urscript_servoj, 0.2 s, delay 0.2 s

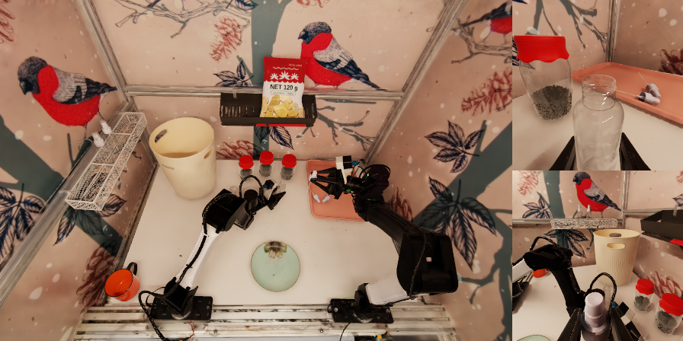R joints 1 86 50 46 -77 10, 340 -133 323, 20 98 4, 98 -20 -1, 25. L joints -29 149 74 75 25 0, 481 -53 49, 57 -82 -1, -82 -57 1, 35. Camera -153 78 916, 66 -1 -75, 1 -100 3
servoj([0.0206, 1.4950, 0.8726, 0.7990, -1.3514, 0.1695]) # right
rq_move(187) # right
servoj([-0.5126, 2.5932, 1.2942, 1.3107, 0.4407, -0.0057]) # left
rq_move(160) # left

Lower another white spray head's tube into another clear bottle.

rq_move(227) # right
servoj([-0.5697, 2.5000, 1.1768, 1.3578, 0.6493, -0.0151]) # left
rq_move(218) # left
